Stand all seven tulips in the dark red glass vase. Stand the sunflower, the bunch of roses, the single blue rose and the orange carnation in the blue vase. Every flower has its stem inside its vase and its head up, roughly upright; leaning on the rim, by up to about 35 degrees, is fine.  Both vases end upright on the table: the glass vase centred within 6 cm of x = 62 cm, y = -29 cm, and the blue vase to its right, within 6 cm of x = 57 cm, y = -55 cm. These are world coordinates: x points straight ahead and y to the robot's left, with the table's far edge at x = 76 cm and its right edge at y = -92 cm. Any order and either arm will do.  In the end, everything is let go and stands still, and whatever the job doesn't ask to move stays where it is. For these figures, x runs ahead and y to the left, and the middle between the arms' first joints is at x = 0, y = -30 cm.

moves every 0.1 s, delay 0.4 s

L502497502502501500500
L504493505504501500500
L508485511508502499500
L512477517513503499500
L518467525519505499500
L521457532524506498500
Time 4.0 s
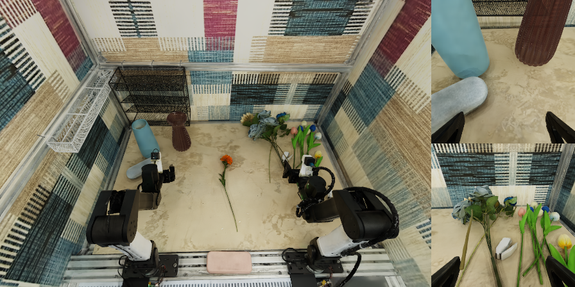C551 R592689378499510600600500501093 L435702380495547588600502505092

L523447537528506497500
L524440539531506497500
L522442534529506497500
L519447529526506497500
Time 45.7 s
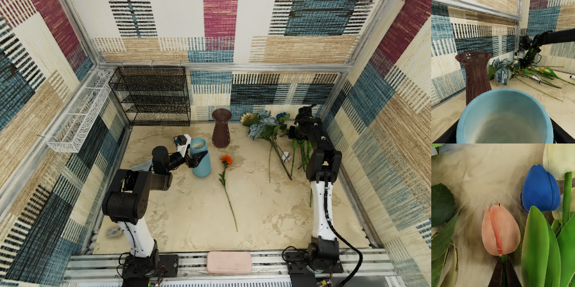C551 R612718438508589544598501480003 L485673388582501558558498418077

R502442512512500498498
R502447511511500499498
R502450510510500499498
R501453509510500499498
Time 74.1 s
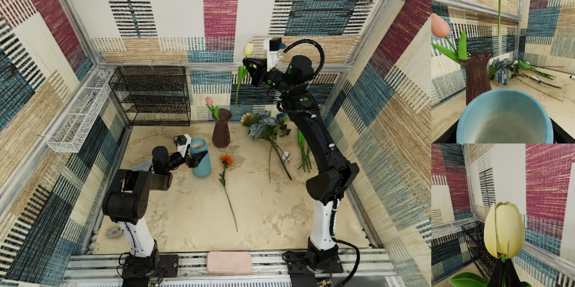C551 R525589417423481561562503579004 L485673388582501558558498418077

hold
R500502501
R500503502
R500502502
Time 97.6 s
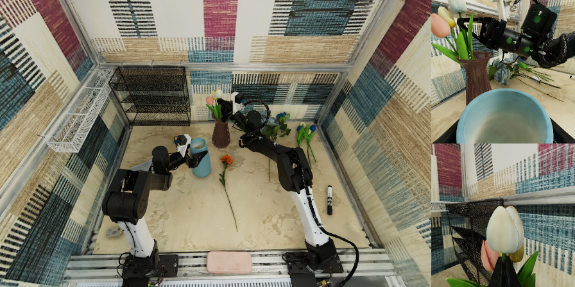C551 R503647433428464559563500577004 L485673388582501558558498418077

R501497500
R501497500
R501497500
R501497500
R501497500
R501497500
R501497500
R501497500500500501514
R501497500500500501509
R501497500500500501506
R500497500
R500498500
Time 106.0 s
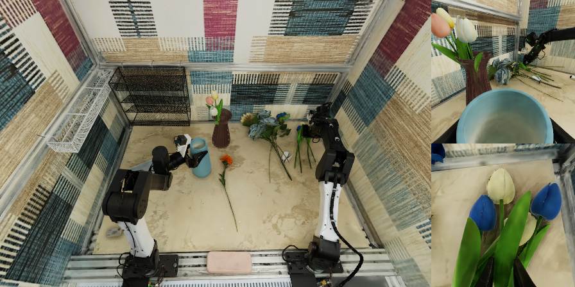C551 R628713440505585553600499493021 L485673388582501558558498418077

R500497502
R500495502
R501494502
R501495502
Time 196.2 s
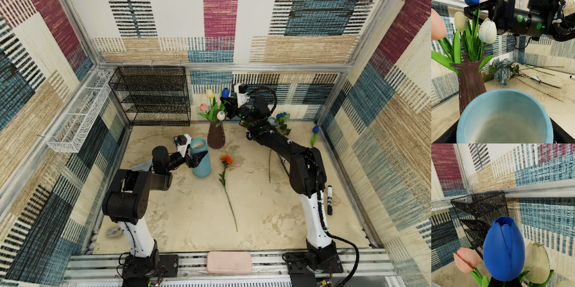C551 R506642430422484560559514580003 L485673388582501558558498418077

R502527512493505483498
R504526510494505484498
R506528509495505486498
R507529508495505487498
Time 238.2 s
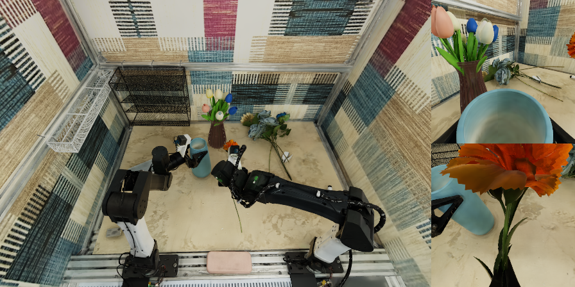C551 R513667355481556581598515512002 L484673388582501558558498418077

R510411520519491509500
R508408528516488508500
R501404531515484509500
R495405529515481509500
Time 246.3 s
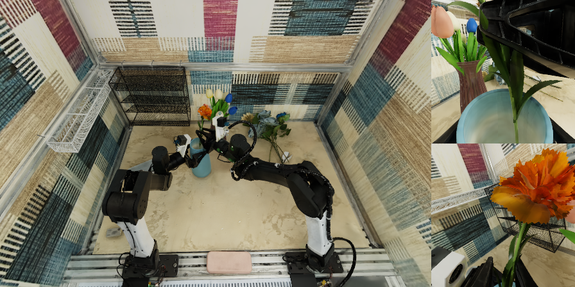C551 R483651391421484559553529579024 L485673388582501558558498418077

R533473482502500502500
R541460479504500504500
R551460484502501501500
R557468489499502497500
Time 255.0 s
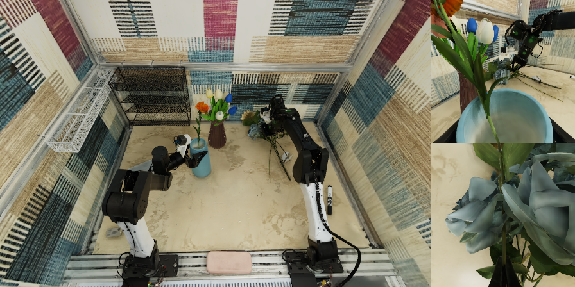C551 R567701431483589542593500537003 L485673388582501558558498418077

R499499499500500500498
R498491499501500500498
R497485499502500501498
R496473498505500501498
R494461497507500502498
R493454495508500502498
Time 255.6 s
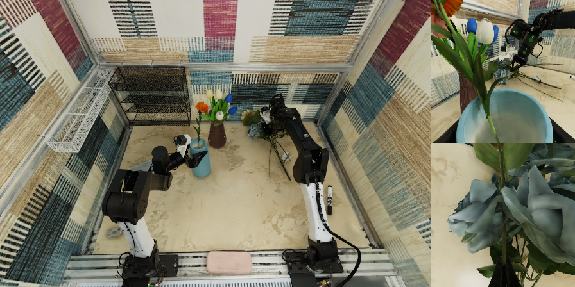C551 R567700431483589542593500537003 L485673388582501558558498418077

R492455495509500502498
R494470496506500501498
R495484496504500501498
R497496499
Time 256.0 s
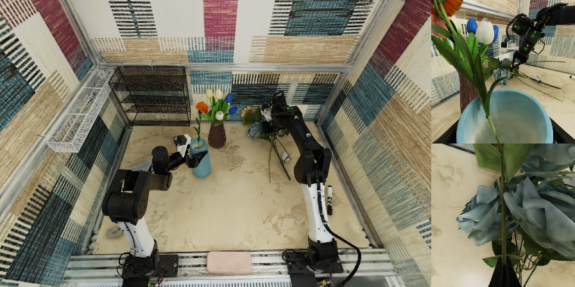C551 R566693431483587546593499537003 L485673388582501558558498418077

R499503499
R499503501
R499503501
R499502501
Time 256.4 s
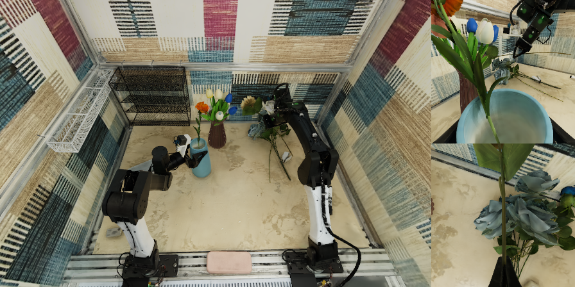C551 R565680429481583553593497538003 L485673388582501558558498418077

R499502501
R499502501
hold
hold
hold
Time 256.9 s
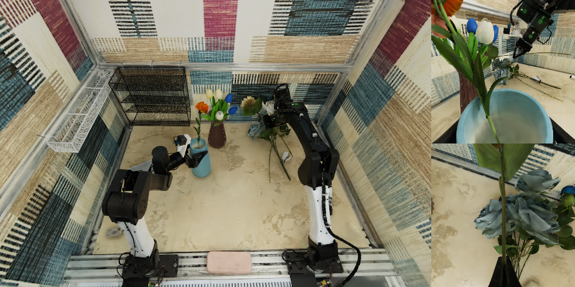C551 R565681429481583553593497538003 L485673388582501558558498418077

hold
hold
hold
R500496499501500500498
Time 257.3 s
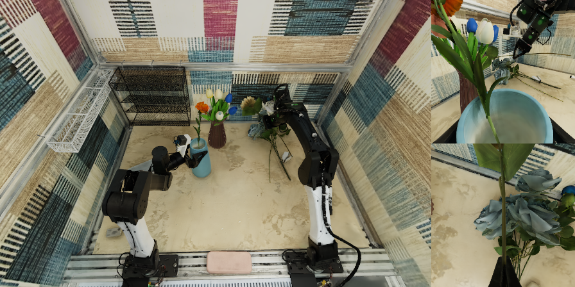C551 R564681430481583553593498537003 L485673388582501558558498418077

R500492499503500501498
R500482499508500503498
R500473501512500504498
R500458502519500507498
R500447505525500509498
R501437502531500511498
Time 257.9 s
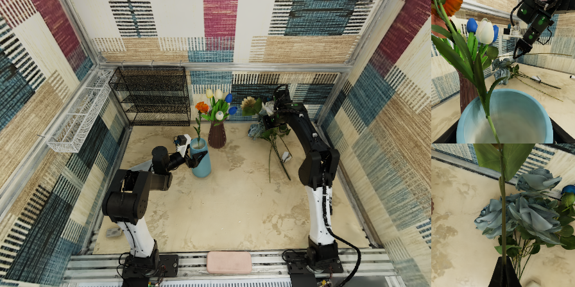C551 R564681429481583553593498537003 L485673388582501558558498418077

R500429502536499512498
R503422498539499513498
R506418496542499514498
R504416488542499514498
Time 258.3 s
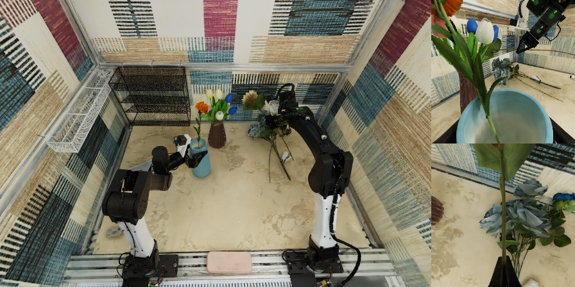C551 R565672425478574564593496537003 L485673388582501558558498418077

R501415482543498514498
R494415474542497514498
R490416468542496513498
R482419462540496513498
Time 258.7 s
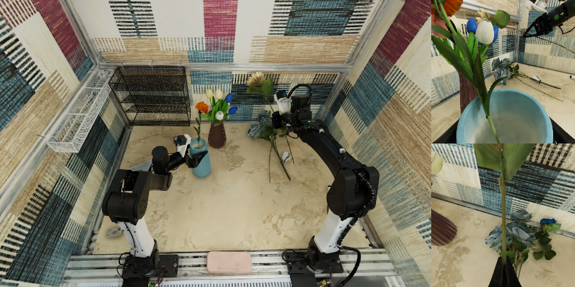C551 R566653419471546584593495535003 L485673388582501558558498418077

R475422457538495512498
R467427455535494512498
R465432456532494512498
R460441461528492512498
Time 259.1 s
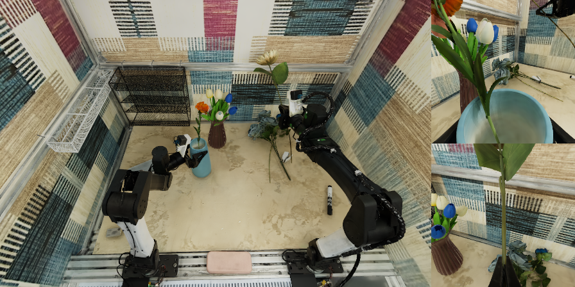C551 R566632408467509594594493534003 L485673388582501558558498418077

R456449466524491511498
R448458473518488510498
R442465479514486509498
R434471488511483507498
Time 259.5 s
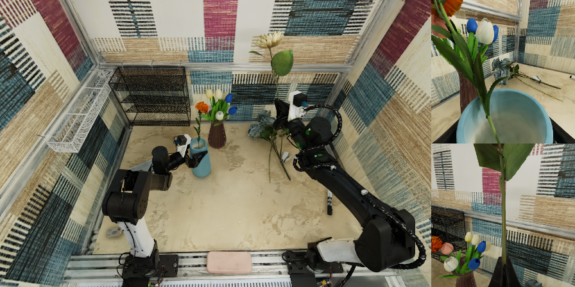C551 R553612392458473587591491541003 L485673388582501558558498418077

R428474494508482506498
R428481497506481505498
R429485498506481504498
R434493502505482504498
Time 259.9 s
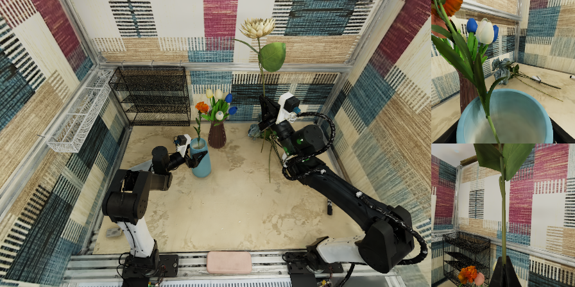C551 R534598380448453572583491555003 L485673388582501558558498418077

R437499506505483503498
R444508510504486503498
R448513513503487503498
R456516515503490503498
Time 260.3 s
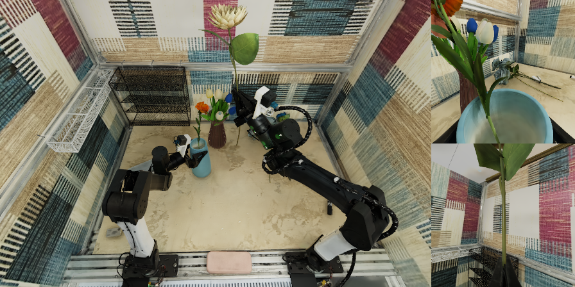C551 R512590377439444556572491569003 L485673388582501558558498418077

R461517516503491503498
R469516515502493503498
R473516513502494502498
R478514511501495501498
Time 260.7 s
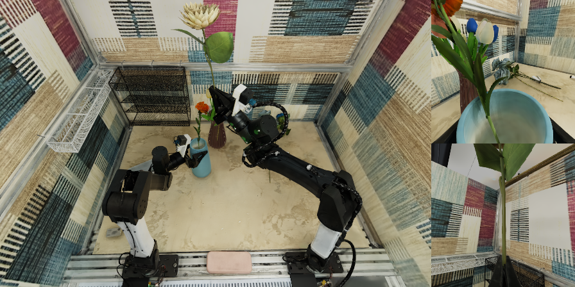C551 R496590379434439544561491579003 L485673388582501558558498418077

R481513510501496501498
R485513509
R488514508
R489515509498499498498
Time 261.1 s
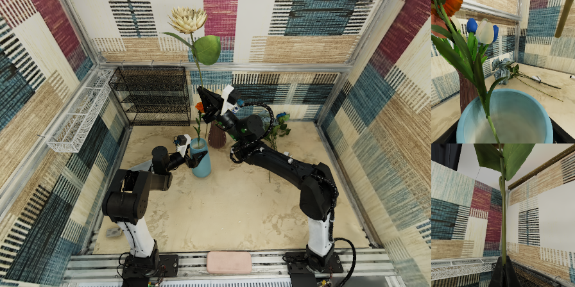C551 R488593381434435537556490582003 L485673388582501558558498418077

R489516509498499497498
R488516510498499497498
R488516510498499497498
R489516509497500497498
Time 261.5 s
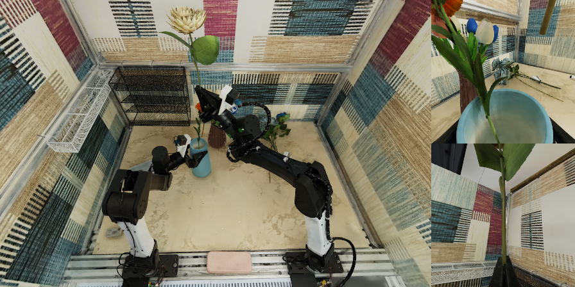C551 R486592381435433534554490583003 L485673388582501558558498418077

R493513507497500498498
R496506504
R499502502
R499501502
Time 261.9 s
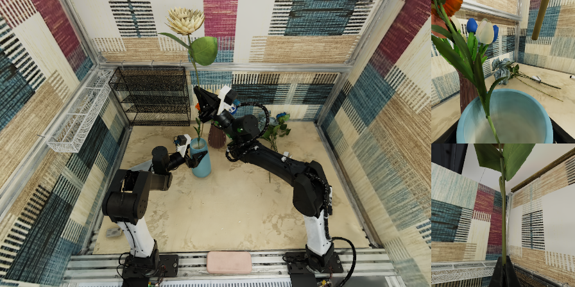C551 R485594382434433534554489584003 L485673388582501558558498418077

hold
hold
hold
hold
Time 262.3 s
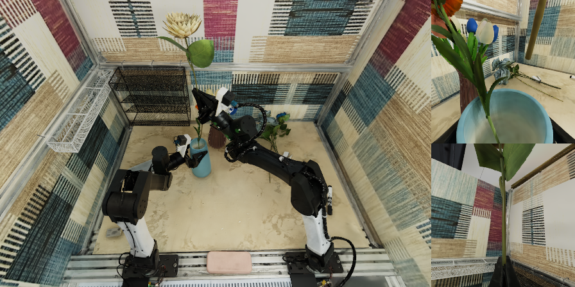C551 R484596383433434535553490584003 L485673388582501558558498418077

hold
hold
hold
hold
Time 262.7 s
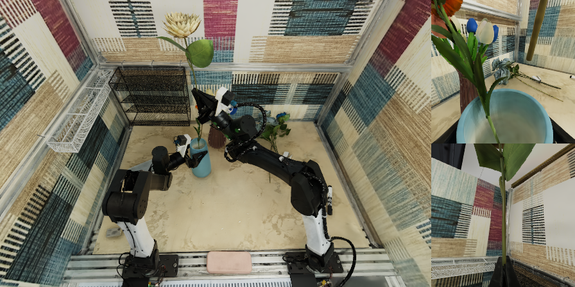C551 R483596384433435535553490584003 L485673388582501558558498418077

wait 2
R499502500
R498505501501499500498
R496511503501497499498
R495516504501496499498
R494523504501494499498
R494526504501492500498
R495532504501491500498
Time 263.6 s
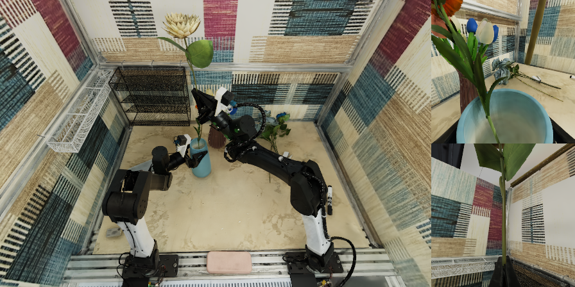C551 R483597384433435536553491584003 L485673388582501558558498418077

R497536506501491499498
R500539506500492499498
R501543505500492498498
R502546502499492497498
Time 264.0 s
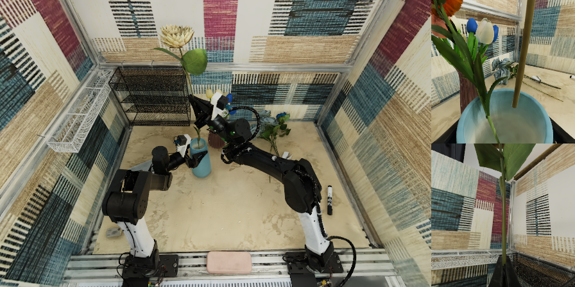C551 R479605386430437534548492587003 L485673388582501558558498418077

R502548501499492497498
R504546500499492497498
R505543499500493497498
R506538497500495498498
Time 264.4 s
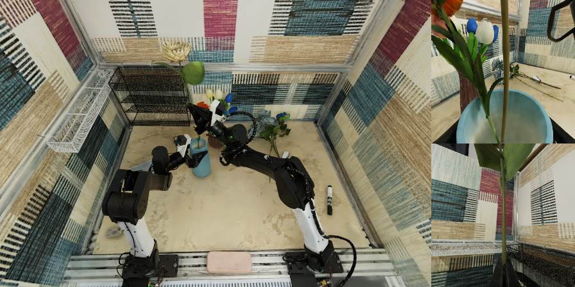C551 R477618389426439530542494591003 L485673388582501558558498418077

R507535496501496498498
R508530496501498498498
R508525497
R508518497
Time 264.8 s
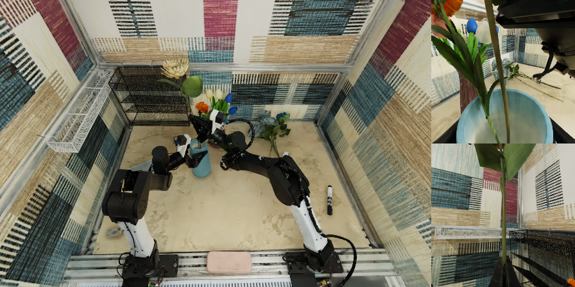C551 R476632390422443527536496593003 L485673388582501558558498418077

R507513498
R507511498
R506509499
R506508499
